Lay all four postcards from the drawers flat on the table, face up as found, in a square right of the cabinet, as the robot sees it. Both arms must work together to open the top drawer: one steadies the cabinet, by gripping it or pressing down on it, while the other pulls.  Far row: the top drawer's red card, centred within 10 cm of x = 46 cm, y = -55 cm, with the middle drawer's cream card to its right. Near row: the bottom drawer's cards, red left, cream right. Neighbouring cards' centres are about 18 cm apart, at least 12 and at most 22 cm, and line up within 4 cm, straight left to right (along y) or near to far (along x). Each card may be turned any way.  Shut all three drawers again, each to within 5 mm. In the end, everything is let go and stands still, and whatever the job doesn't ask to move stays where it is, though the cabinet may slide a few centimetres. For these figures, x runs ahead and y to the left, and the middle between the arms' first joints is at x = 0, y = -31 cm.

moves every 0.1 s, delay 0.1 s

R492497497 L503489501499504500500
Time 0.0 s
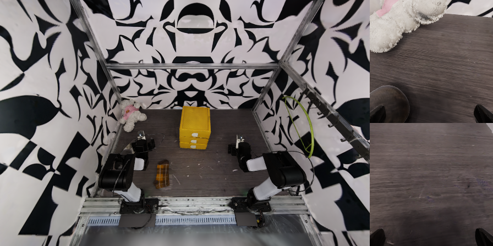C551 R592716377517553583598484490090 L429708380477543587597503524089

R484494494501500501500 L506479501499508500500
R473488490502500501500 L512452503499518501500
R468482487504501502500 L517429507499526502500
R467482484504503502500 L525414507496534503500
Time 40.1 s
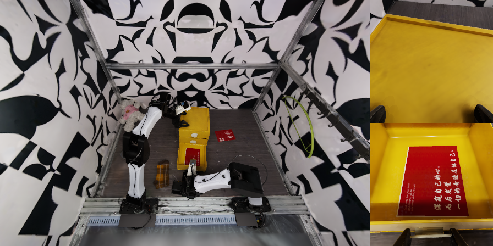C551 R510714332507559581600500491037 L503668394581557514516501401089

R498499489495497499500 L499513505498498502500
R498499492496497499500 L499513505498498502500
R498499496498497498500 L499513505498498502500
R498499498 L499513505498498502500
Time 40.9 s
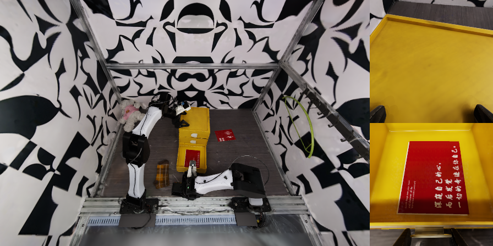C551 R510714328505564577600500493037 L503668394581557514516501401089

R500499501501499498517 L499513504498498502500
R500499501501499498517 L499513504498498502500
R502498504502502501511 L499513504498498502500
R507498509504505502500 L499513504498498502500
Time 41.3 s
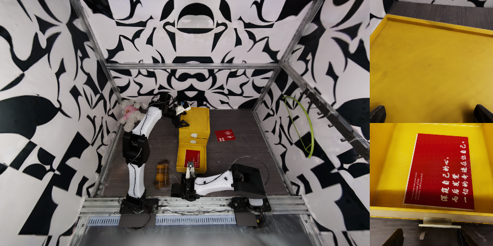C551 R508715326502566575600497499053 L503668394581557514516501401089

R508498510504506502500 L499513504498499502500
R507498508504505502500 L499513504498499503500
R507489503503505502500 L499513504498499503500
R506481498502504501500 L499513504498499502500
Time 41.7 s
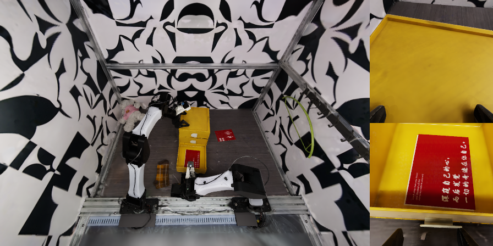C551 R508714326502566575600499498053 L503668394581557514516501401089

R504467497489503501500 L499513504498499502500
R500452498476502502500 L499513504498499502500
R493454513464501504500 L499513504498499502500
R492467527457500502500 L499513504498499502500
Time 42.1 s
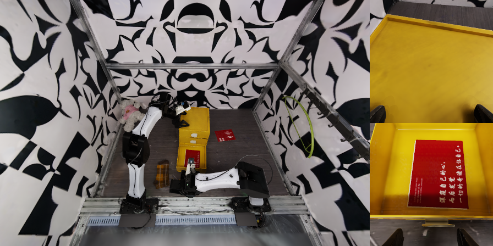C551 R507705328503573568600502493053 L503668394581557514516501401089

R491494534453497498500 L499513504498499503500
R487514532451493497500 L499513504498499503500
R489541512462490495500 L499513504498499502500
R494556494474489496500 L499513504498498502500
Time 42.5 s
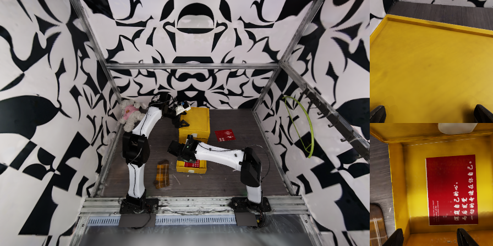C551 R502698347502593538599504485053 L503668394581557514516501401089

R500555479484490497500 L499513504498499502500
R494547480490492500500 L499513504498499502500
R490536489494495502500 L499513504498499502500
R488529493496496503500 L499513504498499502500
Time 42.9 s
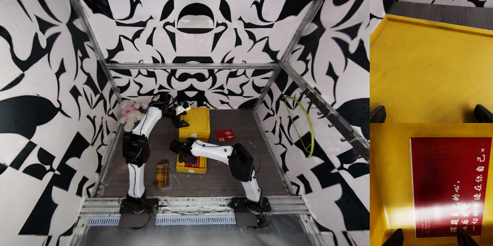C551 R505713345506597522599496490053 L503668394581557514516501401089

R489523494497496503500 L499513504498499502500
R492521493497496502500 L499513504498499502500
R494519492497497502500 L499513504498499502500
R495519490497497501500 L499513504498499502500
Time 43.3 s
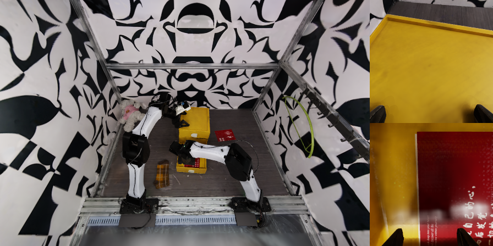C551 R503718346504597523600498491053 L503668394581557514516501401089

R495518488497497501500 L499513504498499502500
R494517486497497501500 L499513504498499503500
R494514487497497500500 L499513504498499502500
R495511488496498500500 L499513504498499502500
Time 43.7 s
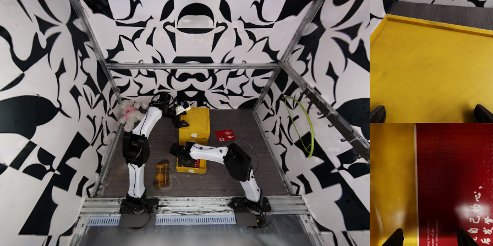C551 R503721345503597523600499492053 L503668394581557514516501401089

R496509491496498500500 L499513504498499502500
R496508492497498500500 L499513504498499502500
R497508492497498500500 L499513504498499502500
R497508492497498500500 L499513504498499502500
R497508492497499500500 L499513504498499502500
R497508492497499500500 L499513504498499502500
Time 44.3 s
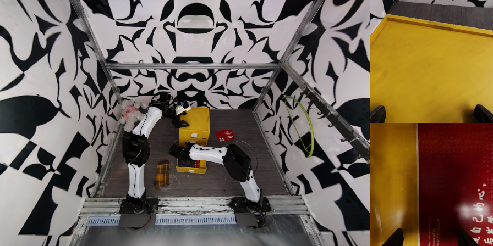C551 R503721344503597523600498492053 L503668394581557514516501401089

R498507493497499500500 L499513504498499502500
R499507495 L499513504498499502500
R499507496 L499513504498499502500
R499507497 L499513504498499503500
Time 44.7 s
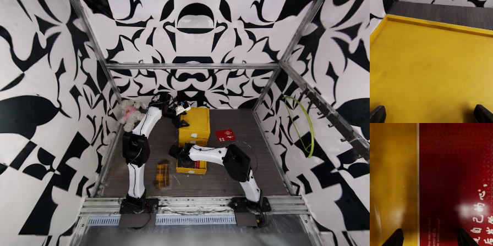C551 R502721343504597522600498493053 L503668394581557514516501401089

R499506497 L499513504498499502500
R499506497 L499513504498499502500
R499506497 L499513504498499502500
R499506497 L499513504498499502500
R499506497 L499513504498499502500
R499506497 L499513504498499502500
R499506497 L499513504498499502500
R499506497 L499513504498499502500
R502505498 L499513504498499502500
R504505499497500499500 L499513504498499502500
R509504499 L499513504498499502500
R513504499497500498500 L499513504498499502500
R518504498497500498500 L499513504498499502500
R522504497497500498500 L499513504498499502500
R524504497497500498500 L499513504498499502500
R528504497497501496500 L499513504498499502500
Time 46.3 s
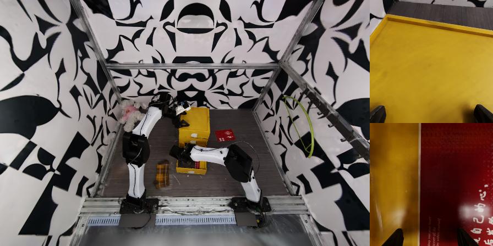C551 R502721342500597523600501495053 L503668394581557514516501401089

R529504498497501494500 L499513504498499502500
R531504498496502492500 L499513504498499502500
R530504497496502485500 L499513504498499502500
R530503497495502478500 L499513504498499502500
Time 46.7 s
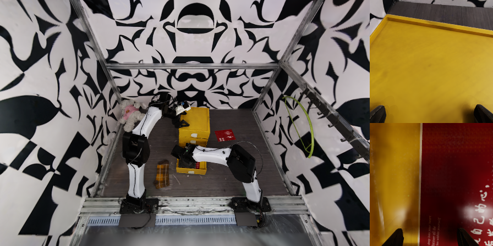C551 R502721342496597523600505496053 L503668394581557514516501401089

R530502498496502479500 L499513504498499502500
R530501498497502482500 L499513504498499502500
R530501499499502486500 L499513504498499502500
R528500499499502488500 L499513504498499502500
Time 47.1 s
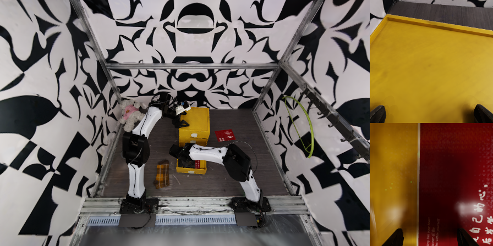C551 R504722342505598520600495496053 L503668394581557514516501401089

R525500501500502489500 L499513504498499502500
R524500501500502490500 L499513504498499502500
R521500500500502491500 L499513504498499502500
R519500499500501492500 L499513504498499502500
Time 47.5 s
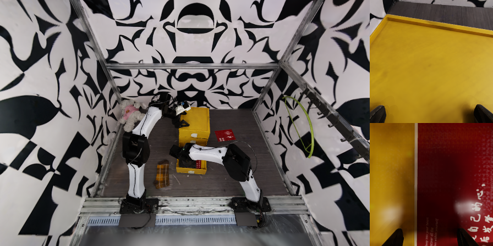C551 R506722342509598519600492495053 L503668394581557514516501401089

R516500499500501493500 L499513504498499503500
R514500499499500494500 L499513504498499502500
R512501499499500495500 L499513504498499502500
R509501499499500496500 L499513504498499502500
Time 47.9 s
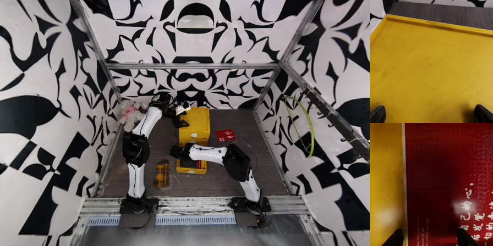C551 R508721342513597520599488494053 L503668394581557514516501401089

R506501499 L499513504498499502500
R505502499 L499513504498499502500
R503502499 L499513504498498503500
R503502499 L499513504498499503500
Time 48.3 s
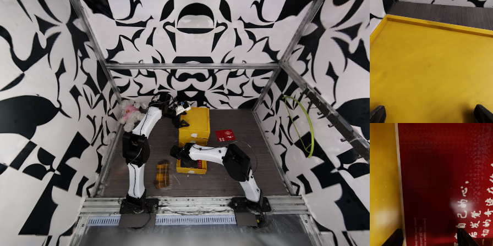C551 R509721342515597520599486494053 L503668394581557514516501401089

R502502499 L499513504498498502500
R502502499 L499513505498498502500
R502502499 L499513504498498503500
R502502499 L499513504498498503500
R501502499 L499513505498498502500
R501502499 L498513505498498502500
R501502499 L498513505498498503500
R501502499 L499513504498498503500
R501502499 L499513504498499502500
R501502499 L499513505498498502500
R501501500498500494500 L499513505498498503500
R501500500498500488500 L499513504498499503500
R501500500498500484500 L499513504498498503500
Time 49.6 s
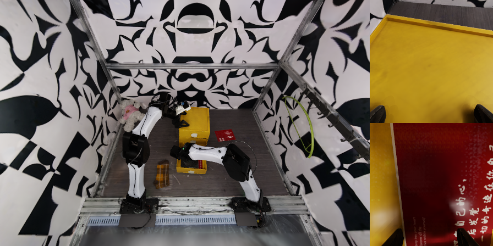C551 R510721342519596519598482494053 L503668394581557514516501401089

R503500498499500483500 L498513505498498502500
R506500496499500484500 L498513505498498502500
R509501494498500484500 L499513505498498503500
R510501494498501488500 L499513504498499503500
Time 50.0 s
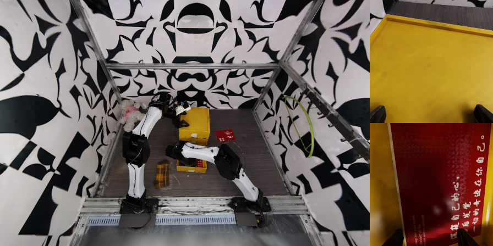C551 R511720344535592519594466494053 L503668394581557514516501401089

R509502495498501492500 L499513504498499503500
R507502496499501496500 L498513505498498502500
R502502499 L499513504498499502500
R502501499 L499513504498499502500
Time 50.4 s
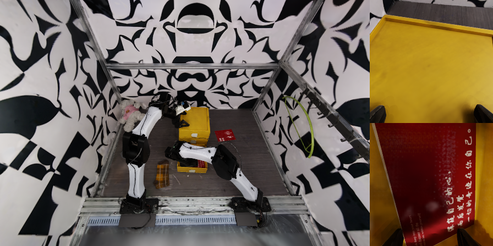C551 R514719343543588518590457495053 L503668394581557514516501401089

R504500498 L499513504498499502500
R505498499 L500513504498499502500
R504495498500500501500 L500513504498499502500
R503491499 L499513504
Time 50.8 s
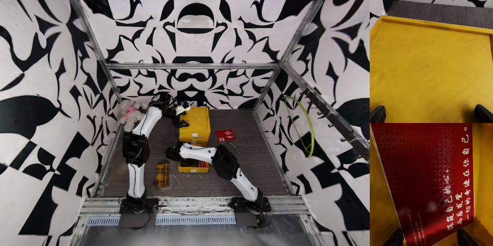C551 R516719343545587519589455495054 L503668394581557514517500401089

R503486499500500503500 L499513504
R504480500500500504500 L499513504
R505474501501500504500 L499513504
R506467502501500505500 L499513504499499502500
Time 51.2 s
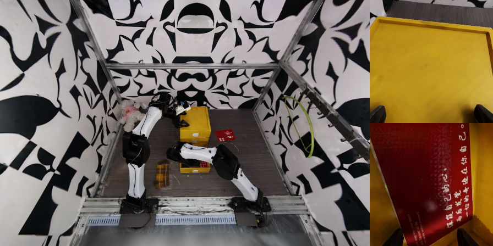C551 R518719342547586518588453496054 L503668394581557514517500401089

R506461503502500506500 L499512505499499503500
R509456502503500507492 L499513504499499503500
R512454501503500507492 L499513505499499503500
R516456500502500511483 L499512505499499503500
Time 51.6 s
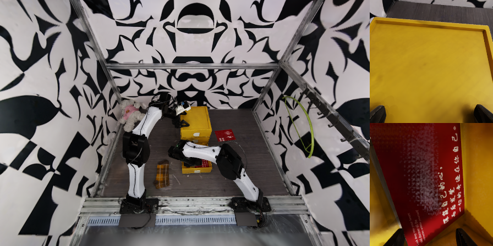C551 R521714342546587518589454495049 L503668394581557513516500401089

R517460501502500514487 L499513505499499503500
R518465501503500517482 L498512505498499503500
R512470503503500520488 L498512505498498503500
R501475505505499524487 L498512505498498503500
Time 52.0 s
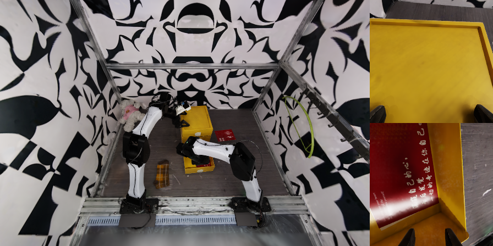C551 R534706340546587516589454495026 L504668394581557513516500401089

R495478508507498525492 L498512505499498502500
R483486510508498523493 L498512505499498502500
R473493512508498520500 L498512505499498502500
R464498513508498519494 L498512505499498503500
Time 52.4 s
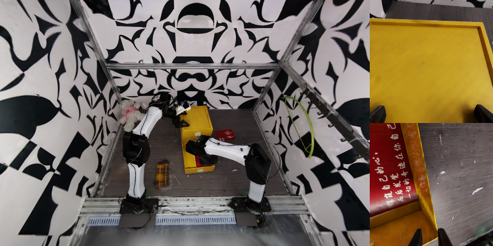C551 R541703339540590515591460495014 L504668394581557513516500401089

R463500513507499517495 L498513505499498503500
R463499512506499516489 L498512505499498503500
R464498511506499515491 L498512505499498503500
R465494511506499515500 L498513505499498503500
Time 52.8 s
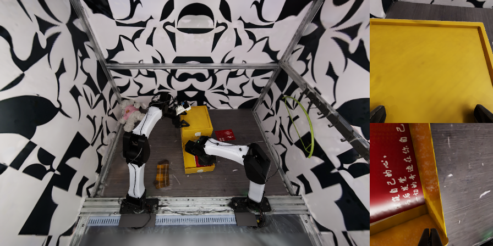C551 R540705340539591515592462495000 L504668394581557513516500401089

R466490511507499516500 L498512505499498503500
R466489511507499516500 L498512505499498503500
R466488511507499516500 L498513505499498503500
R466488511507499516500 L498512505499498503500
R467489511507499516500 L498512505499498503500
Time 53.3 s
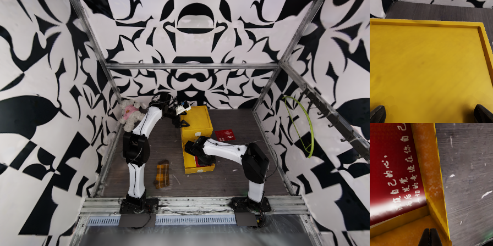C551 R539706340538591515592462495000 L504668394581557513516500401089

R471490510507499514500 L498512505499498503500
R480492508505500511500 L498513505499498503500
R487493506504500508500 L498512504499498503500
R492493505503501505500 L498512505499498503500
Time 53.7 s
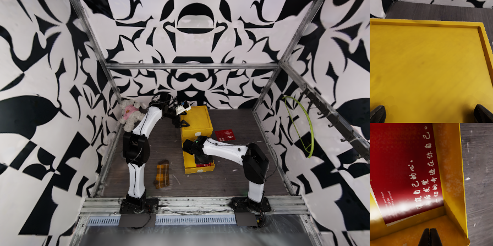C551 R532705342530594518596471495000 L504668394581557513516500401089

R496494503502501503500 L498512505499498503500
R499497501 L498512505499498503500
L498512505499498503500
R502500499 L498512505499498503500
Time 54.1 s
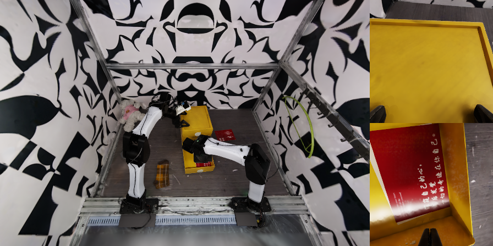C551 R530704343525595520597475494000 L504668394581557513516500401089

R502501499 L498512505499498503500
R502501499 L498512505499498503500
R502501499 L498512505499498503500
R502501499 L498512505499498503500
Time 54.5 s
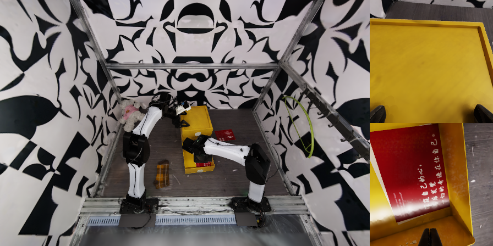C551 R530703343525595521597475494000 L504668394581557513516500401089

R502501499 L498512505499498503500
R502501499 L498512505499498503500
R502501499 L498512505499498503500
R493505502499493502535 L497513503499498503500
R483508505498487506535 L496514502499498503500
R476519507498483509540 L495515501499498503500
R473529509497481510528 L495516499498498503500
R479534507498486508520 L495517499498499504500
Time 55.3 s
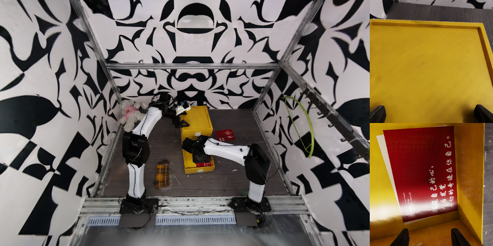C551 R527706343519596521598480503048 L504668394582556514516500401089

R484533507499490505506 L495517499498499504500
R489532505500494503500 L495517499498499504500
R493531505499496501500 L495517499498499504500
R495527504 L495517499497499505500
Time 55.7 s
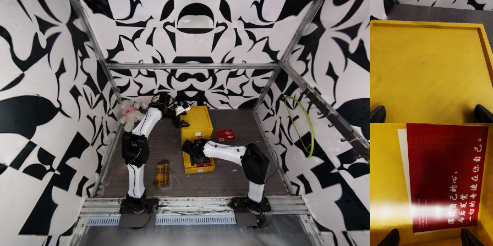C551 R523712344512597522598485511061 L504668394582555514517501401089

R496524504 L495517499497499505500
R497522502 L495517499497499505500
R499521500 L495517499497499505500
R500521497 L495517499497499505500
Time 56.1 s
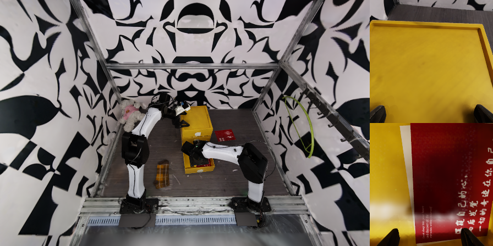C551 R522716344511597522598486512061 L504668394582555514517501401089

R500520495 L495517499497499505500
R500517497 L495517499497499505500
R499514498 L495517499497499505500
R498513499 L495517499497499505500
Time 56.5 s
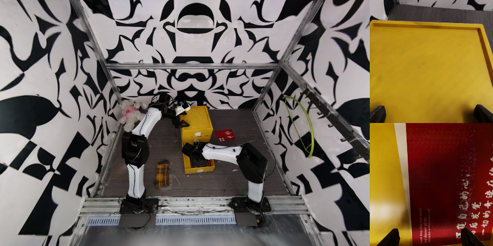C551 R523719344511597522598486512061 L504668394582555514517501401089

R499513498 L495517499497499505500
R499512498 L495517499497499505500
R499512498 L495517499497499505500
R500511498 L495517499497499505500
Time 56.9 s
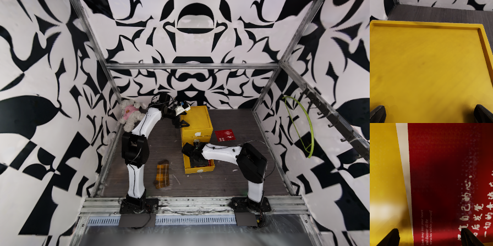C551 R523720344511597522598486512061 L504668394582555514517501401089

R500507499 L495517499497499505500
R500505499 L495517499497499505500
R501505498 L495517499497499505500
R501505498 L495517499497499505500
R501505498 L495517499497499505500
R501505498 L495517499497499505500
R501505498 L495517499497499505500
R501505498 L495517499497499505500
R501505498 L495517499497499505500
R501505498 L495517499497499505500
R501505498 L495517499497499505500
R506504500 L495517499497499505500
R511503503 L495517499497499505500
R514503503 L495517499497499505500
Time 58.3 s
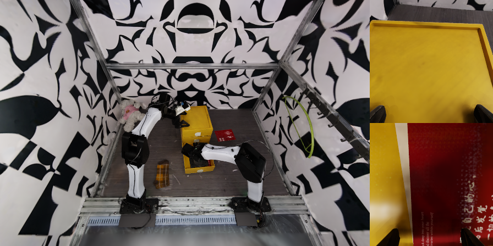C551 R523721344511597522598486513061 L504668394583555514517501401089

R516503502 L495517499497499505500
R516502502 L495517499497499505500
R517501502 L495517499497499505500
R519500502498500496500 L495517499497499505500
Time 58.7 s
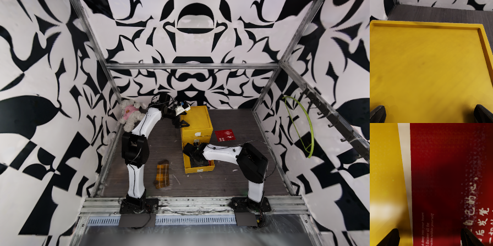C551 R523721344508597523598489514061 L504668394583555514517501401089

R520500503499501496500 L495517500497499505500
R522498502499501495500 L495517499497499505500
R521497502499501495500 L495517499497499505500
R521494502500501495500 L495517499497499505500
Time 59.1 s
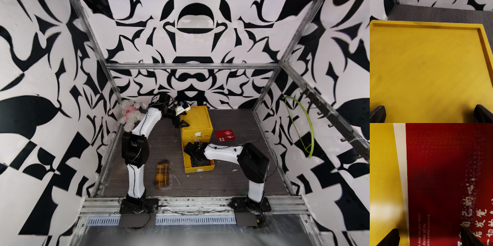C551 R524721345507597523598490514061 L504668394582555514517501401089

R521492502500501495500 L495517499497499505500
R522487503501500495500 L495517499497499505500
R521482504501500496500 L495517499497499505500
R521476505502500497500 L495517499497499505500
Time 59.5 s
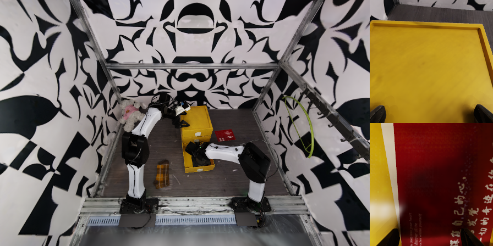C551 R526721345508597522598489515061 L504668394582555514517501401089

R522472505502501497500 L495517499497499505500
R525469504502501496500 L495517499497499505500
R527469503501501495500 L495517499497499505500
R528468503501501494484 L495517499497499505500
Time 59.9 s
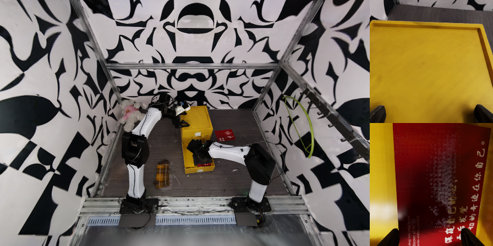C551 R527715346505597524598491515061 L504668394582555514517501401089

R528467503501501493484 L495517499497499505500
R533468503501502490479 L495517499497499505500
R538469503500502488487 L495517500497499505500
R535476502500502488493 L495517500497499505500
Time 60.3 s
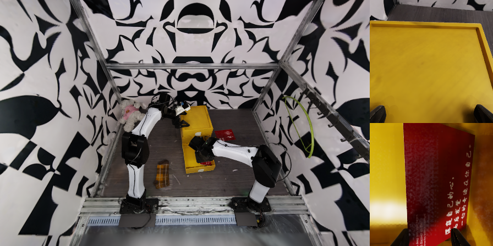C551 R529708347504597525598492515038 L504668394583555514517500401089

R531482502501502489500 L495517500497499505500
R517484503502501495500 L495517500497499505500
R509484506504500498500 L495517500497499505500
R505484507504500500500 L495517500497499505500
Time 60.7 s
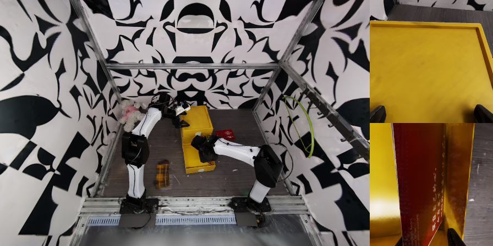C551 R536707346514597521597482514034 L504668394583555514517500401089

R505484507504500500500 L495517500497499505500
R503485507504501501500 L495517500497499505500
R502489506503501501500 L495516500497499505500
R501495503 L495517500497499505500
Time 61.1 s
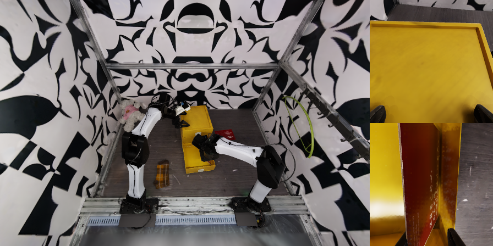C551 R537704347514596524597482514034 L504668394583555514517500401089

L495516500497499505500
L495517500497499505500
L495516500497499505500
L495517500497499505500
L495517500497499505500
L495517500497499505500
L495517500497499505500
L495517500497499505500
L495517500497499505500
R505496501500500497489 L495517500497499505500
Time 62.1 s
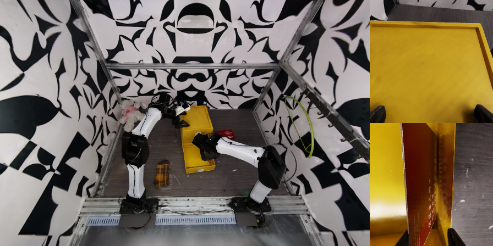C551 R538703348514596525597482514034 L504668394583555514517500401089

R510492501501500495489 L495517500497499505500
R518490503501500494486 L495516500497499505500
R525491503501500494492 L495516500497499505500
R518497501500500495493 L495517500497499505500
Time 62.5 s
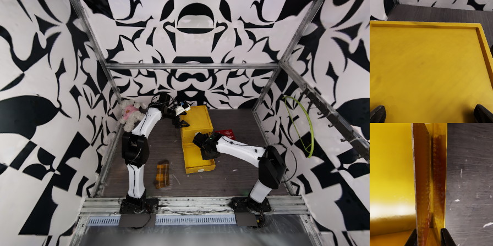C551 R540701349517595525597479513018 L504668394583555514517500401089

R509503498501499497500 L495517500497499505500
R501511495500498497494 L495516500497499505500
R498514495499499497495 L495516500497499505500
R494512496499499498488 L495517500497499505500
